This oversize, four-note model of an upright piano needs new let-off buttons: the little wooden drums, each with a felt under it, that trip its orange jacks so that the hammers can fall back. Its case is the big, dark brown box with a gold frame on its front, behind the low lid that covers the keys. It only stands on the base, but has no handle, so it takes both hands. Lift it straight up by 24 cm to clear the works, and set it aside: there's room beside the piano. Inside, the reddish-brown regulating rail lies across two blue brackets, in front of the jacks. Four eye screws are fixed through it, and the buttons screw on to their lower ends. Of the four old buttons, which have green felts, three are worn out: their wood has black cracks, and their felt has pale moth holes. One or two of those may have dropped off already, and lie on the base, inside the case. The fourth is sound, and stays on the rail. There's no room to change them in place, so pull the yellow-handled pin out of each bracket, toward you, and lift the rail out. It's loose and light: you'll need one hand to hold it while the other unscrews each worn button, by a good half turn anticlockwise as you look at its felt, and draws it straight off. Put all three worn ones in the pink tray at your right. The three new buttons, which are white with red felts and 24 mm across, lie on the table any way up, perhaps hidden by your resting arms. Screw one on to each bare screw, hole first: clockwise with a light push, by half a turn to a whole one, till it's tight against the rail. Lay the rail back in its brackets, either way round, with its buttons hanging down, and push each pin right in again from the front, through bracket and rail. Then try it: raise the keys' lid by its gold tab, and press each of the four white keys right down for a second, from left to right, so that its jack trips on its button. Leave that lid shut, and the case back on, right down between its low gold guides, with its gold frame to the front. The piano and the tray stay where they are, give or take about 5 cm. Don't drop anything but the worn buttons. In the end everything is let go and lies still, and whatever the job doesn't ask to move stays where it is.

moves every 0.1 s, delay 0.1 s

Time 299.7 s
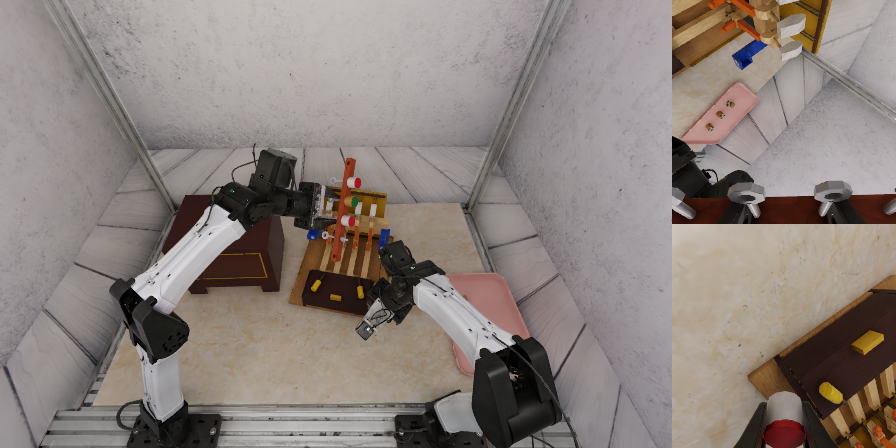C548 R521689346464591521433459562025 L500633381579551535515429569048

R480435526519498528500
R482430523521497527500
R485426521522496527500
R487422517523495526500
R489419514524494525500
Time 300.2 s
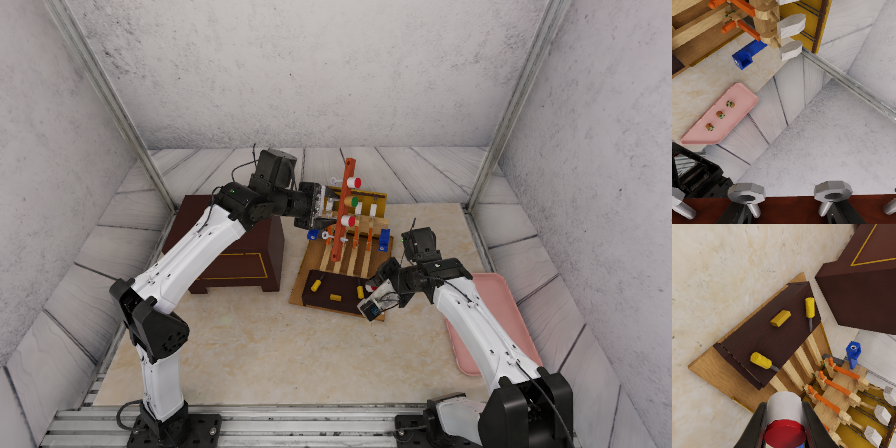C548 R519669353442572539449431552025 L500633381579551535515429569048

R491418508526492523500
R492417503527491521500
R484423504528489518500
R476430506530488514500
R473450509525489509500
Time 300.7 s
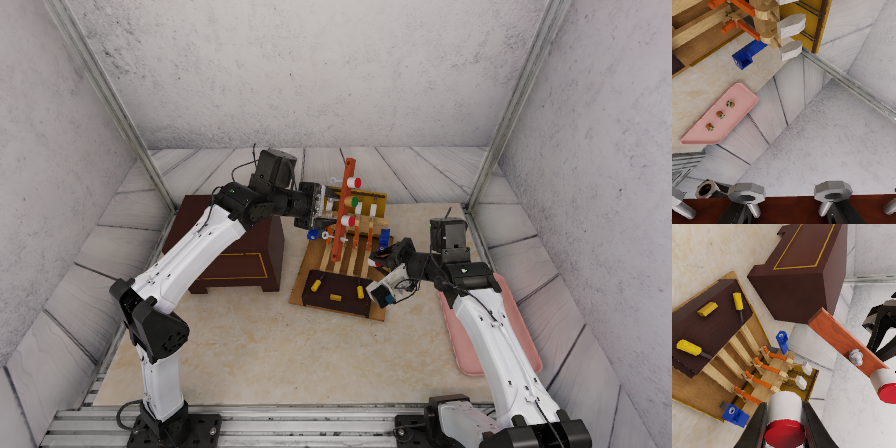C548 R518646355427546551463411528025 L500633381579551535515429569048

R474465510519491506500
R478474510515494504500
R482481510512496503500
R485483510510497503500
R487485510509498502500
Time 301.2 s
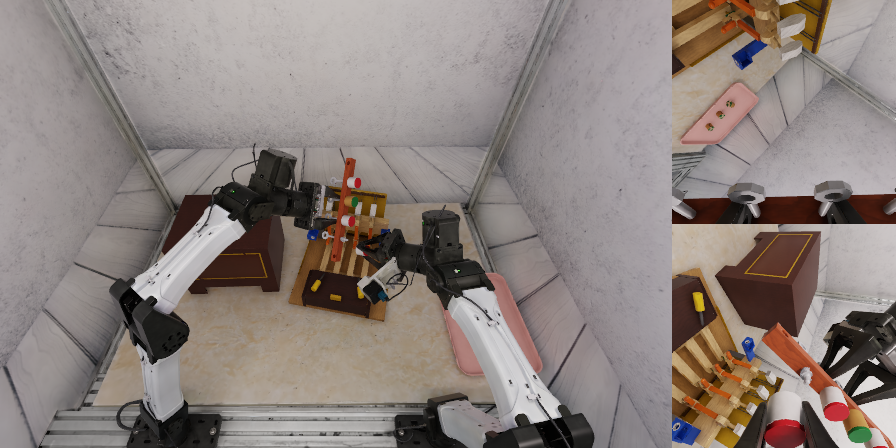C548 R511641357422538550463408513025 L500633381579551535515429569048

R488488511509499502500
R488488511509499502500
R490488509508500502500
R492489508507500502500
R494490506506500502500
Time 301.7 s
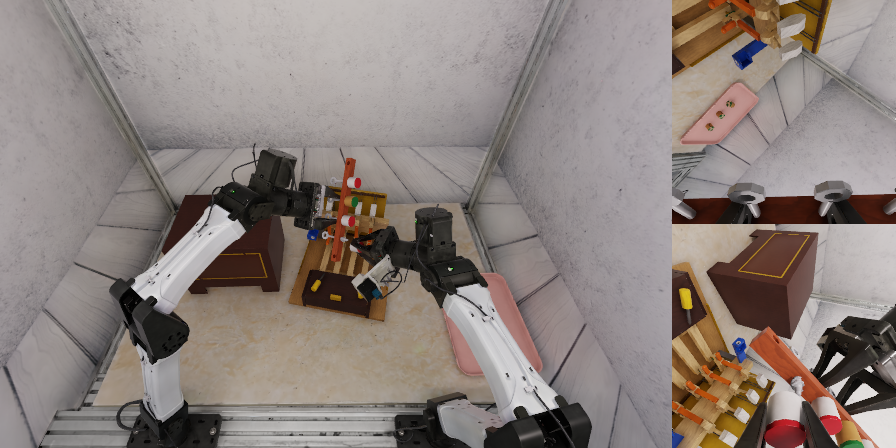C548 R508641359422537550462408508025 L500633381579551535515429569048

R495491506505500502500
R496491505504500502500
R496491505504500502500
R496492504504500502500
R497493503503500502500
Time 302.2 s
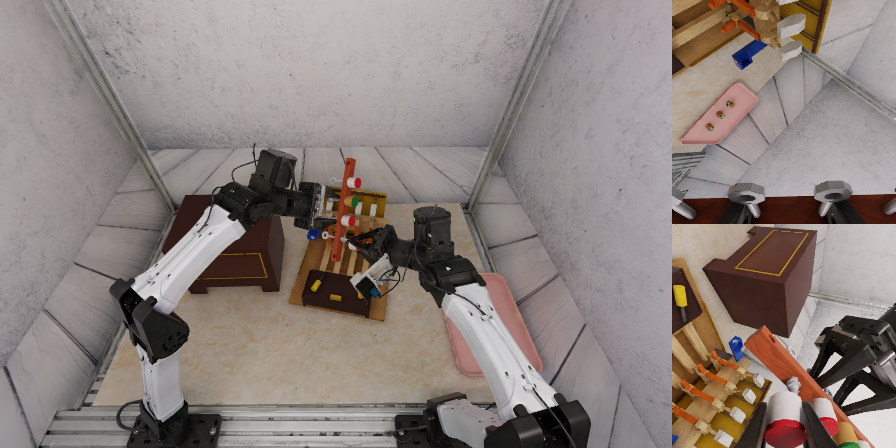C548 R508640360422535551463407506025 L500633381579551535515429569048

R499495502
R500498501
hold
hold
hold
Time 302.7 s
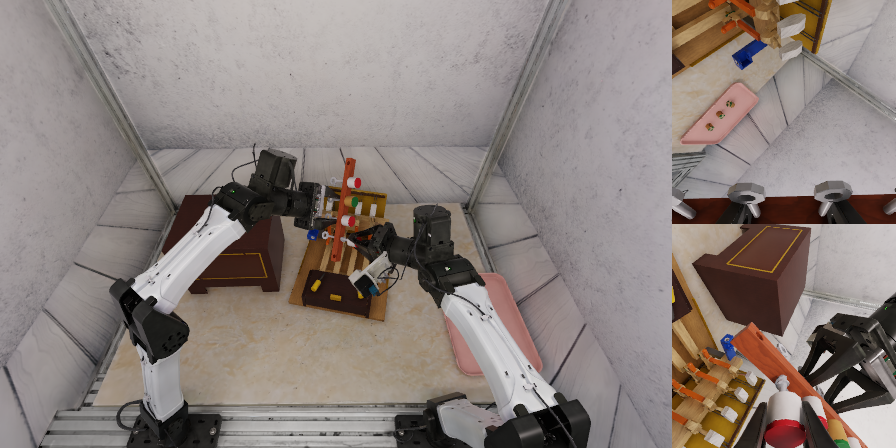C548 R507638361421533552464407504025 L500633381579551535515429569048

hold
R500503499501499500500
R499505499502498500500
R499505499
R499501498
R499498498503498500500
R499498498
R499499498
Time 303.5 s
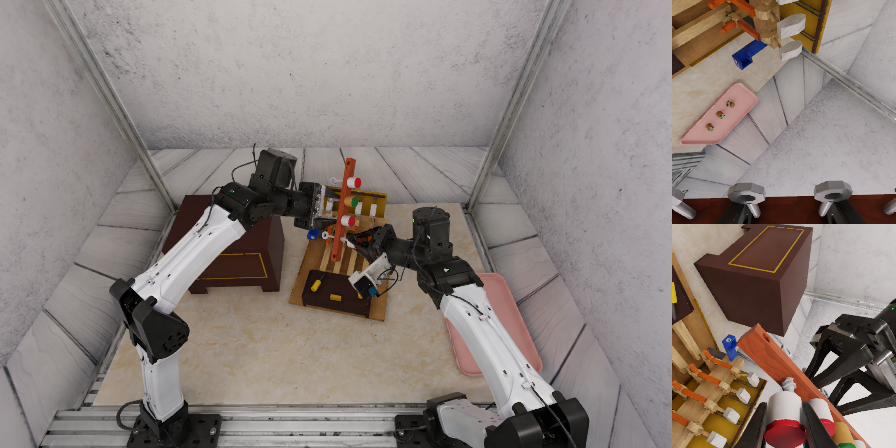C548 R507639361421533552464407504025 L500633381579551535515429569048

R499499498
R499499497
R500499498
R500499498
R500499498
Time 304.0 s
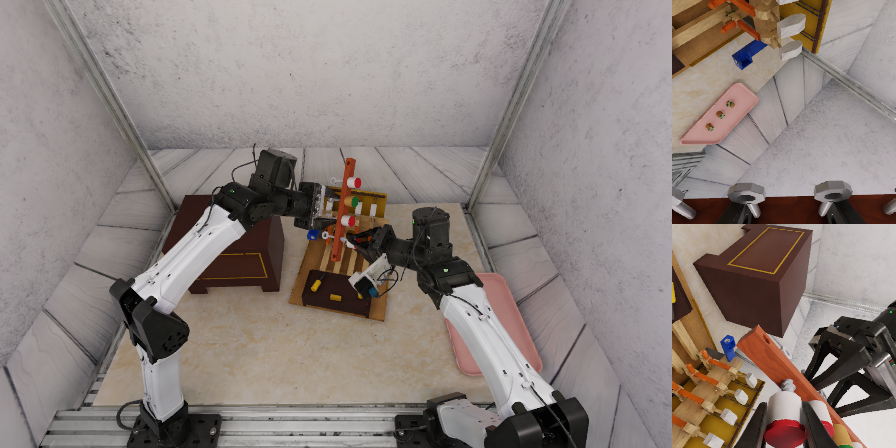C548 R507640361420532551464407502025 L500633381579551535515429569048

R501498499
R501498500
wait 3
R498500502
R496501504
R493502506501500499500
R490504508
R490505508
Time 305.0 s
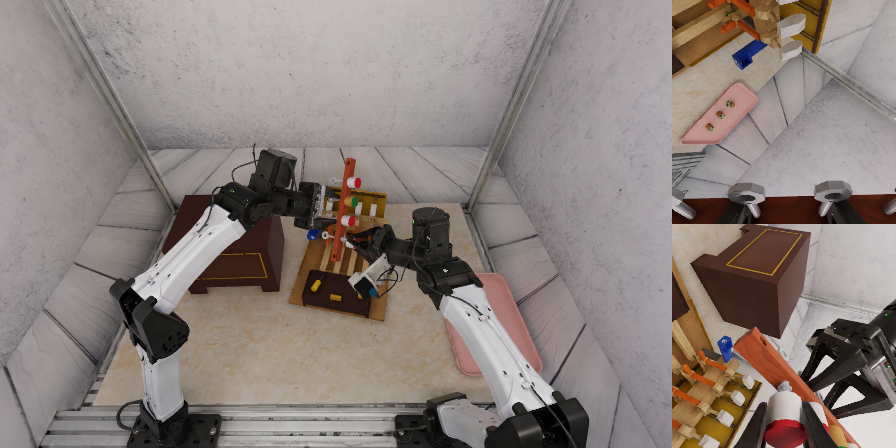C548 R505639360419531550464407500025 L500633381579551535515429569048

R492505510
R491505510501501499500
R490506510 L502499498
R490505509 L503499497
R492505507 L504499495
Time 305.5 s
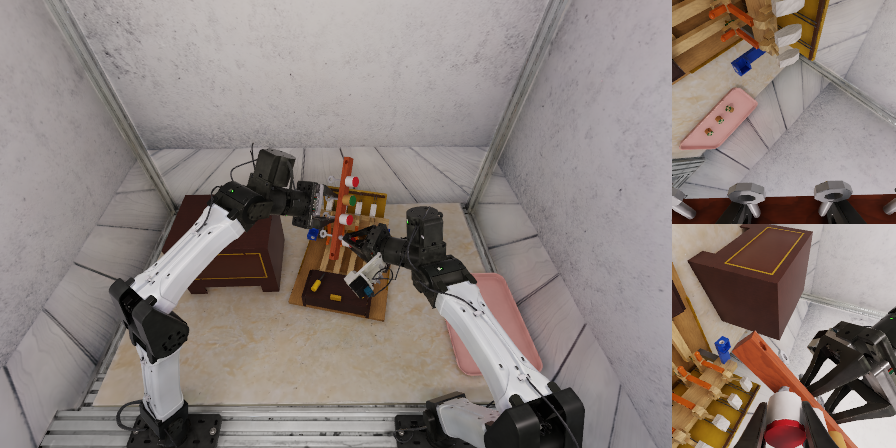C548 R504640362420531552463407499025 L498633382577552537515429568048

R493505506 L505499494499503498490
R493504505 L506499494499503498490
R494505504 L504499496
R495504503493502503500
R495504503487504506500 L499500502
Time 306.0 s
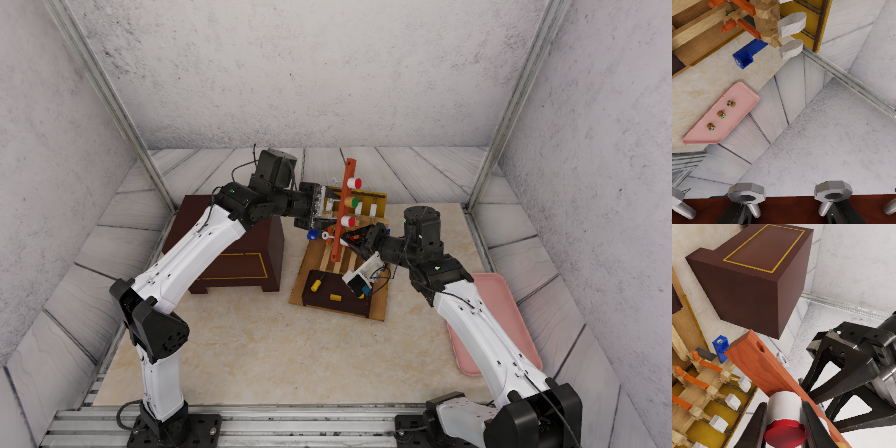C548 R503640363420531552463407499025 L500633380579551534516429569048

R496504502482506510500
R497502502480507511500 L500498501
R497501501478507512500 L501497500
R497501501478508513500 L501497500
R497501501477508513500 L500498500
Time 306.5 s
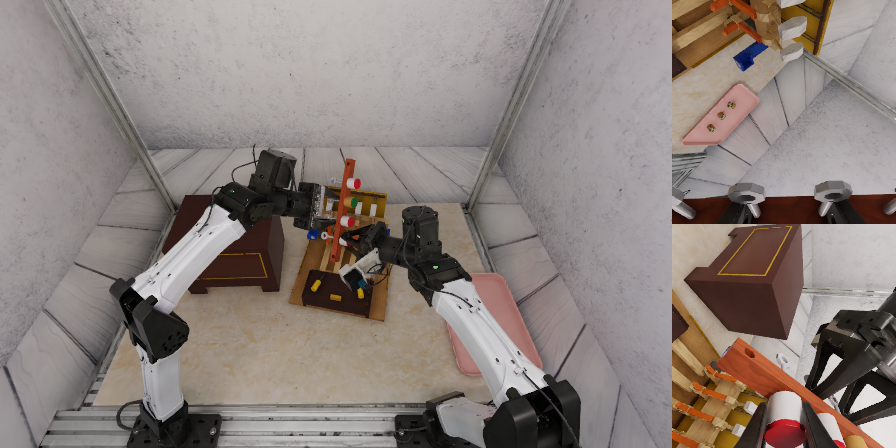C548 R503641364421531552476405521025 L499634381579551534516429569048

R497501502477508513500 L500498500
R497501501477508513500 L500498500
R496501501477508513500 L500498500
R496501501477508513500 L500497499
R496501501477507514500 L500497500
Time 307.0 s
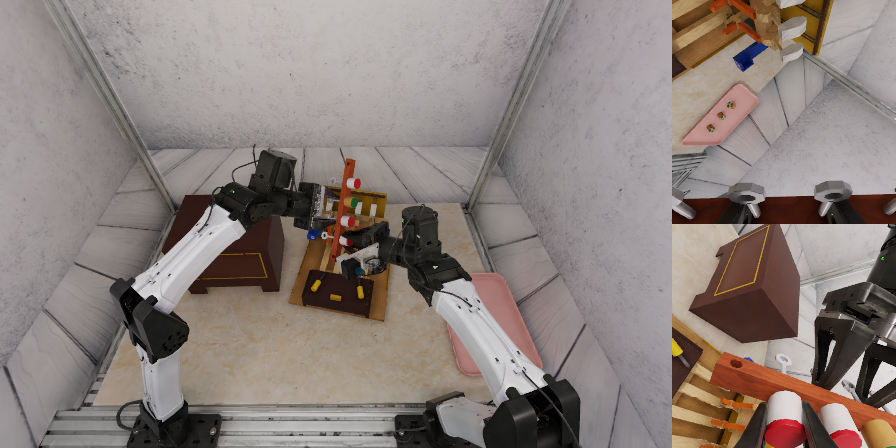C548 R503641364421532553495411545025 L499634381579551535516429569048

R496500501477507514500 L500498499
R497501501477507514500 L500498499
R497500501478507514500
R496500501478507514500
R496501500477507514500
